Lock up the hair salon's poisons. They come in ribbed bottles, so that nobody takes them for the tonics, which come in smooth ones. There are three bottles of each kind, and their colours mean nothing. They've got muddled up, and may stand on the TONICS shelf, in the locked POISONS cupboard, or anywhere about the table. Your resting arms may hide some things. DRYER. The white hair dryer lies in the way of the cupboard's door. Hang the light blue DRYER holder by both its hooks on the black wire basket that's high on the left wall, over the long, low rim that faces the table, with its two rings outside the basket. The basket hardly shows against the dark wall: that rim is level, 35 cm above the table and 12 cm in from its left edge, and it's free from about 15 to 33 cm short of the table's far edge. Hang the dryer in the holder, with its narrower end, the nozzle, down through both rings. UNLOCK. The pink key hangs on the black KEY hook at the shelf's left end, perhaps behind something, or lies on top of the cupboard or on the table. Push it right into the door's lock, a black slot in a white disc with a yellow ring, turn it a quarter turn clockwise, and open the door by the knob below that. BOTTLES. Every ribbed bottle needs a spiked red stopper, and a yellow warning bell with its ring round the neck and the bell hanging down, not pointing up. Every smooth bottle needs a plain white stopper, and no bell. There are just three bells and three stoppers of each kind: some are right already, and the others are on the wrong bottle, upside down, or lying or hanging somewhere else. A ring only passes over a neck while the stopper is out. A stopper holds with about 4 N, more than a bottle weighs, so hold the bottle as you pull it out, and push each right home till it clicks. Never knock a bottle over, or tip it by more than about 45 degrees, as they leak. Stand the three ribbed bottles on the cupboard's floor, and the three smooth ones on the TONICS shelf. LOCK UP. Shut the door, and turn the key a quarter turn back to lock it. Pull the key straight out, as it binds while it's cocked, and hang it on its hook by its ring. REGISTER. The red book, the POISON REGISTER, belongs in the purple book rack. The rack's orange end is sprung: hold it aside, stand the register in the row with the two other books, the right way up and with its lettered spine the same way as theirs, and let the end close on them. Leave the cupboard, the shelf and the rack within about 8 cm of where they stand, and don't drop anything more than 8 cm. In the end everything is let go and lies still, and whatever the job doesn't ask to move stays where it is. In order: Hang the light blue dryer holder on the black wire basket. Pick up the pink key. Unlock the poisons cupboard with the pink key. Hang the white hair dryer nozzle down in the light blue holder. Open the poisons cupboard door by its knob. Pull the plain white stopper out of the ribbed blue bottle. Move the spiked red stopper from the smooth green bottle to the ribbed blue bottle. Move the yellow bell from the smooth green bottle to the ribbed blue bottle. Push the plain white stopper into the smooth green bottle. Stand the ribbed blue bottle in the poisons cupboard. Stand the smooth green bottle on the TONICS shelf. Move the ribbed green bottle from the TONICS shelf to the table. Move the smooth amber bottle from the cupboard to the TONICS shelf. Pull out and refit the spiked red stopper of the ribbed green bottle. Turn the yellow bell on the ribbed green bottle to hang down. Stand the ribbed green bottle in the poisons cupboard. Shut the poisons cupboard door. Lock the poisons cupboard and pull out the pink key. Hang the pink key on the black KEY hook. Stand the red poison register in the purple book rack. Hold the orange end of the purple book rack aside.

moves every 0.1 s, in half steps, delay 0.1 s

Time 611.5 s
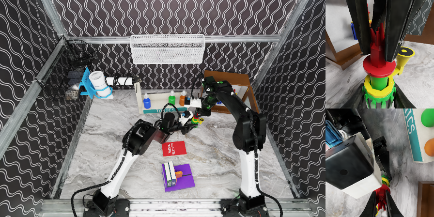C552 R549699391464593506514499599015 L552715392594513533533501406044

R502504498498500500486 L498526498492500505490
R502504498498500500486 L498528498493500507490
R502502498 L498528498492500505490
R502502498 L498528498492500505490
R502502498 L498526498492500505490
R502502498 L498526498492500505490
R502502498 L498528498492500505490
R500502498 L498528498492500505490
R500502498 L498526498492500505490
R500502496 L498528498492500505490
L498528498492500505490
L498528498492500505490
L498526498492500505490
L498526498492500505490
L498526498492500505490
L498526498492500505490
L498526498492500505490
L498526498492500505490
L498526498492498505490
L498526498492500505490
L498526498492500505490
R502496498 L498526498492500505490
R502490498 L498526498492498505490
R500484498 L498526498492500505490
R500478498 L498526498492498505490
R500474498 L498526498492498505490
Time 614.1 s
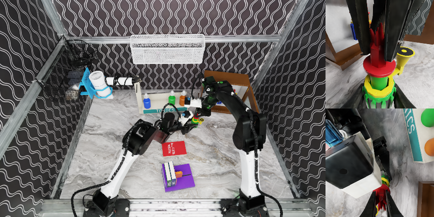C552 R549699391464593505514500599015 L552715392594512532532501405044

R498470500 L496526500493496507490
R498464502 L496526502493496507490
R496458504 L494526504492496505490
R494452506504498504490 L493526507490494505490
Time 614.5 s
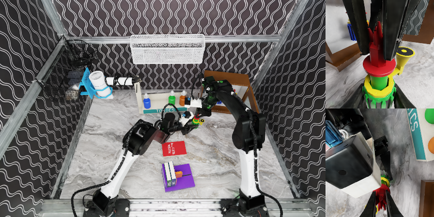C552 R550699390466594502515503599015 L553715391595512530530501405044

R495450508506500504490 L493526509490494505490
R495456508506500504490 L491526509492494505490
R495470508504500504490 L491526509493494507490
R493468513506500504490 L493526509493494507490
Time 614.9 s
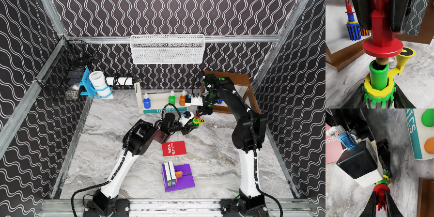C552 R550693388466594501515504599015 L553715390595512530530500405044

R491466517508500503490 L493526509493494507490
R491472519508500503490 L491526509493494507490
R491482517506498504490 L491526509493494507490
R491490517506498504490 L491526509492494505490
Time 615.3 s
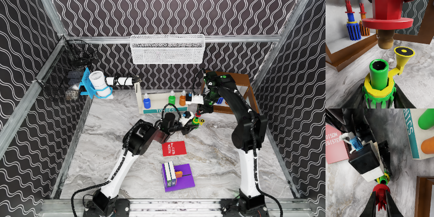C552 R550690389466594502515503599015 L553715391595513530530500405044

R491492519506500504490 L491526509493494507490
R491492519508500503490 L491526509493494507490
R492490521510500505490 L491526509493492507490
R492490521510500505490 L491526509493492507490
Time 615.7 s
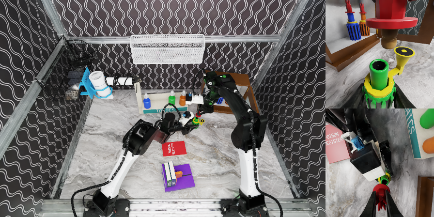C552 R550690388466594501515504599015 L553715391595513530530500405044

R492490521510500505490 L491526509493494507490
R493490517508500503490 L491526509492494505490
R495492512506500502490 L491526507492494505490
R497496508 L491526509493494507490
